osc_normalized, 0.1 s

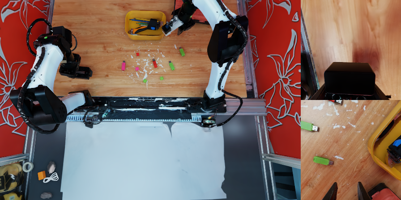R 364 -146 118, -5 18 -98, 80 59 6, 30. L 157 362 93, -4 23 -97, 99 -11 -6, 59. Camera -131 -15 843, 19 0 -98, 1 -100 0

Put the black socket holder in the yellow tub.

[0.000, 0.000, 0.000, 0.000, 0.000, 0.000, 0.37, 0.130, -0.120, 0.020, -0.025, -0.029, -0.197, 0.63]
